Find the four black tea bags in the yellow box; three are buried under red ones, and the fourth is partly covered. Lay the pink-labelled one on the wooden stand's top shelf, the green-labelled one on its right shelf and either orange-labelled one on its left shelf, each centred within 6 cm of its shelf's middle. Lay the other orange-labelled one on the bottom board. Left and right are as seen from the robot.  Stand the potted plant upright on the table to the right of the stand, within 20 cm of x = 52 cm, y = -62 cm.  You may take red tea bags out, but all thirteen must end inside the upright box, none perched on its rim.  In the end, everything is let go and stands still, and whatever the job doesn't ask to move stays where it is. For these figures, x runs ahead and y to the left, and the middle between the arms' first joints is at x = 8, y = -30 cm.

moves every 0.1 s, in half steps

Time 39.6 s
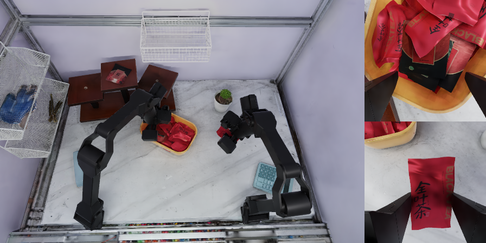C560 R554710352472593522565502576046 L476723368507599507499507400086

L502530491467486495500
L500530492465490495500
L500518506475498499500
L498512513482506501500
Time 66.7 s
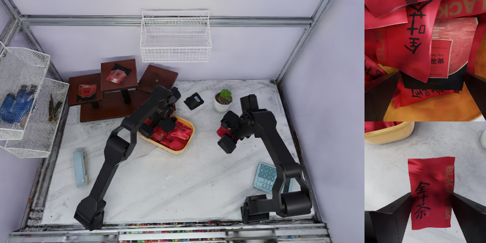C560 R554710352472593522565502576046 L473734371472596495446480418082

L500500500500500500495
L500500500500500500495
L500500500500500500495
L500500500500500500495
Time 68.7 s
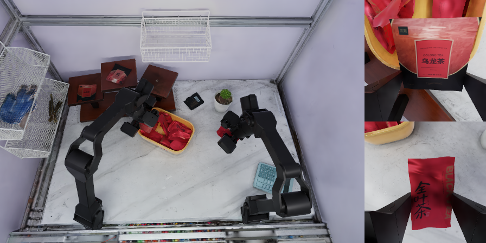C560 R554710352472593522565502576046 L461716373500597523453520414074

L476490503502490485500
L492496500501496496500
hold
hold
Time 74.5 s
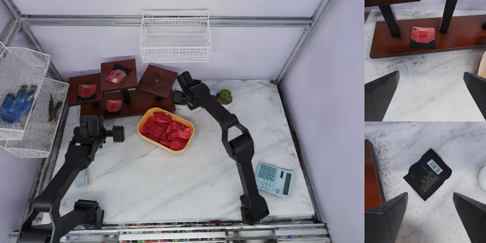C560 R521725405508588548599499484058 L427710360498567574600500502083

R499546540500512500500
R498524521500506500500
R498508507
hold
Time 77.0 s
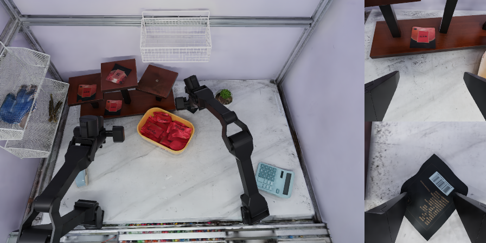C560 R521739410492589546598500518058 L427710360498567574600500502083

R496506487498474499500
R497490484498498499500
R499474484498518501500
R496470478499550502500
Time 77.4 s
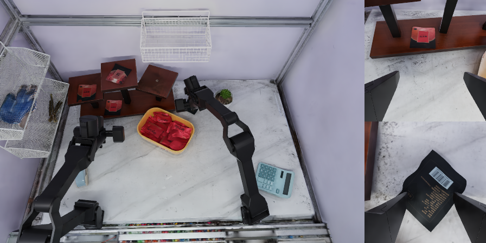C560 R520736406493589544599500515058 L427710360498567574600500502083

R493474475499570502500
R492486473499566502500
R494490479499552502500
R499498490500526500500
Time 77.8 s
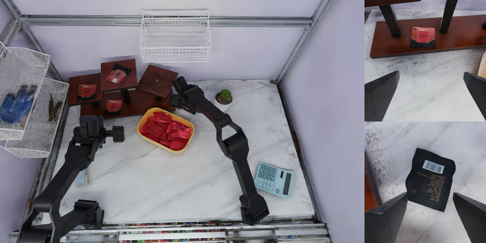C560 R519733402512589544597500475058 L427710360498567574600500502083

R499498496499508498500
hold
hold
hold
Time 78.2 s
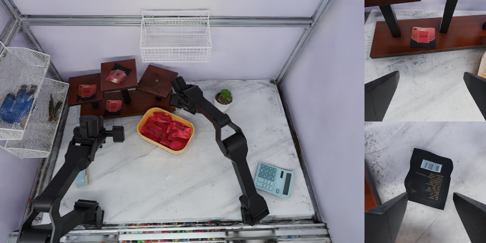C560 R519732402513589543596499474058 L427710360498567574600500502083

hold
R500508506498500501528
R499516513496500501528
R501520518496500501515
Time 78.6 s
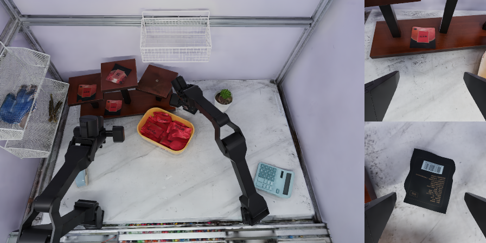C560 R519735403513590542596499473088 L427710360498567574600500502083

R502526520494500502500
R501524516
R501522512
R502516508
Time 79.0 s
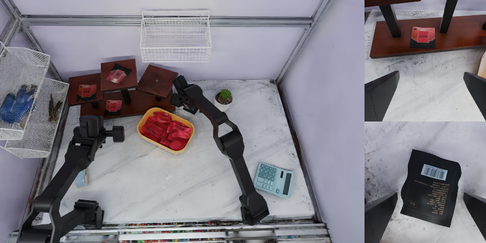C560 R519739406512591540596499473086 L427710360498567574600500502083

R502510508
R501506502
hold
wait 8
R500500500500500500495
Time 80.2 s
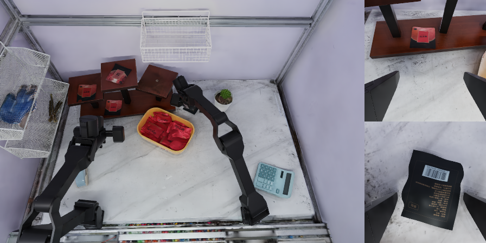C560 R519740407512591540596499473085 L427710360498567574600500502083

R498500501502500499495
R500500500500500500495
R502500499500500500495
R500498500500500500495
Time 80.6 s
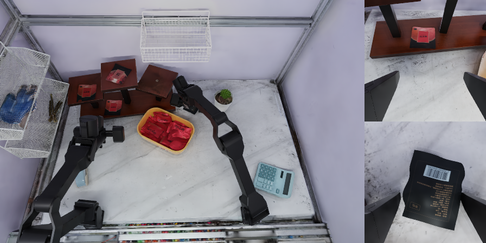C560 R519740407512591541596500473077 L427710360498567574600500502083

R500500500500500500495
R500500500500500500495
R500502500500500500495
R500502500500500500508
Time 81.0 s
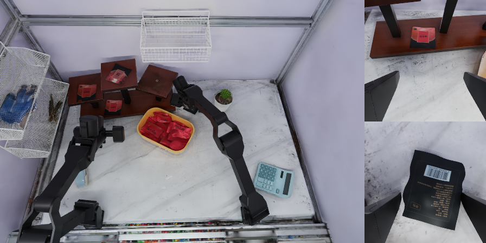C560 R519740407512591541596500473076 L427710360498567574600500502083

R503478495504492499500
R505456490506486498500
R507430473514472498500
R504406462521460500500
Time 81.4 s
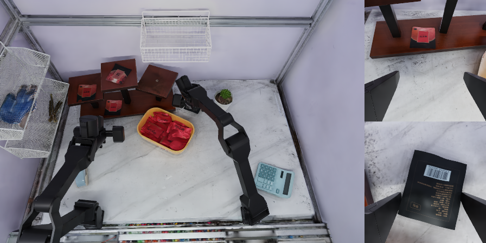C560 R521731403507588546599499486076 L427710360498567574600500502083

R498398451527454499500
R491390446529452500500
R472390454532454503500
R454388463535458507500
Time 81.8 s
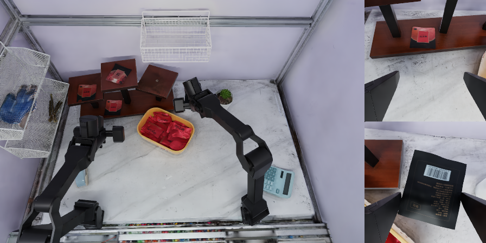C560 R518710394488578562598500519076 L427710360498567574600500502083

R436394473536466510500
R429400479536470510500
R442420486527478509500
R457438489521482507500
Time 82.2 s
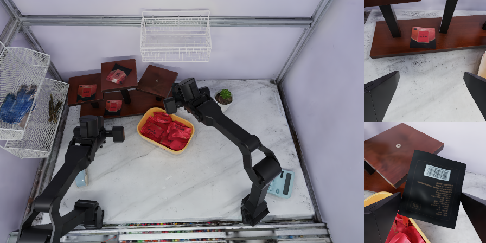C560 R505694391471563572593500537076 L427710360498567574600500502083

R477464494512490505500
R491484498505498503500
R498494501
R500492500
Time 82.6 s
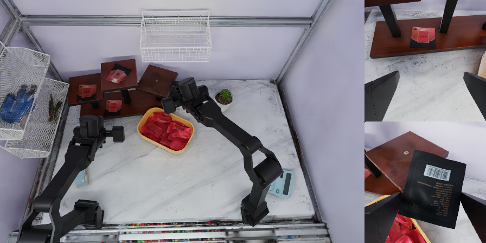C560 R503692391468560574592499540076 L427710360498567574600500502083

R498492499
R498492501
R500494500
R500496500
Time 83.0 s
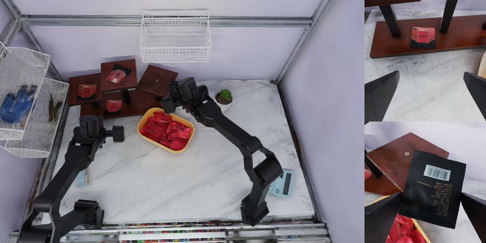C560 R503691391468560574592500540076 L427710360498567574600500502083

hold
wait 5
R480500516502498501500
R461500530
R441500548505496503500
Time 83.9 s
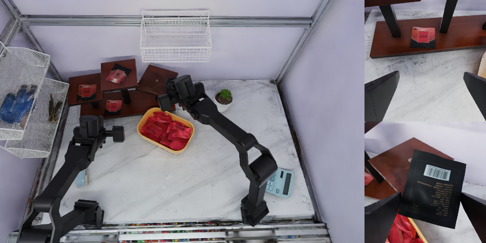C560 R498691395467558574591500541076 L427710360498567574600500502083

R429502556507494502500
R425504559507494502500
R425504559507494502500
R449512546
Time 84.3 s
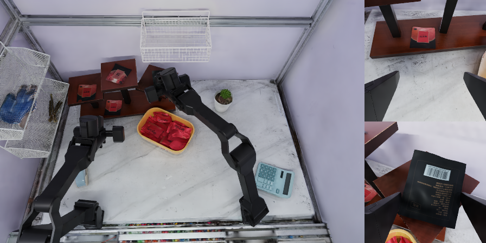C560 R484692406463554576590500544076 L427710360498567574600500502083

R468522532
R481522522
R488520518
R495514510
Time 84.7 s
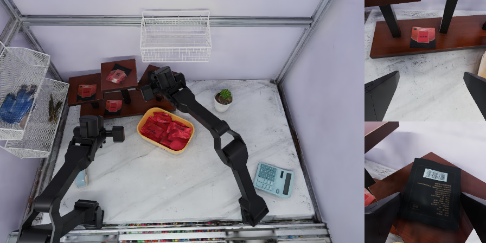C560 R480696410463554576590500545075 L427710360498567574600500502083

R499508504
hold
hold
hold
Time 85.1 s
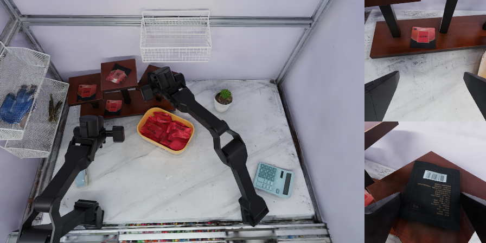C560 R480697411463554576590500545075 L427710360498567574600500502083

R502500499500500500514
R500500500501500502508
hold
hold
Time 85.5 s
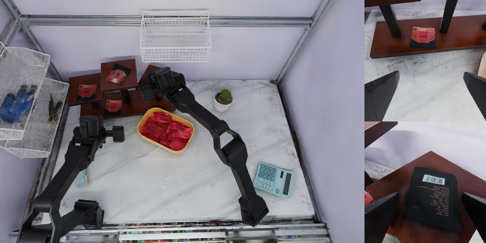C560 R480697411463553576590500544081 L427710360498567574600500502083

hold
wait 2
R512494476
R526484453
R546484428498498499500
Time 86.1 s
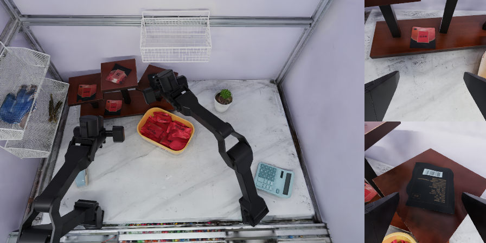C560 R483695404462554575589500545081 L427710360498567574600500502083

R559488414495496497500
R573494408493496496500
R578494403493494496500
R567496420494494495500
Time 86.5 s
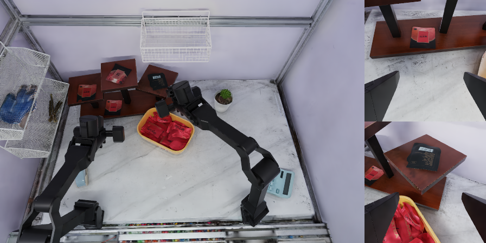C560 R497692386461558572588500548081 L427710360498567574600500502083

R551500439495496497500
R527502469
R507500490
hold
